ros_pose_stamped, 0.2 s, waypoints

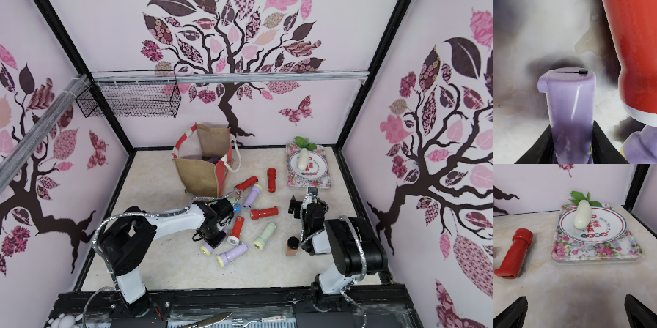R 360 -307 89, 94 -9 -34, -10 -99 -3, 93. L 217 75 24, 1 -1 -100, -65 -76 0, 34. Camera -128 -59 913, 64 0 -77, -2 -100 -1
right_pose: {position: {x: 0.3600, y: -0.3066, z: 0.0888}, orientation: {x: 0.816, y: -0.052, z: 0.576, w: 0.017}}
right_gripper: {position: 0.0934}
left_pose: {position: {x: 0.2172, y: 0.0746, z: 0.0238}, orientation: {x: 0.938, y: -0.345, z: 0.009, w: 0.002}}
left_gripper: {position: 0.0343}

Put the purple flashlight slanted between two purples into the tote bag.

right_pose: {position: {x: 0.3600, y: -0.3066, z: 0.0888}, orientation: {x: 0.816, y: -0.053, z: 0.576, w: 0.017}}
left_pose: {position: {x: 0.2131, y: 0.0851, z: 0.0518}, orientation: {x: 0.929, y: -0.369, z: -0.010, w: -0.011}}
left_gripper: {position: 0.0000}
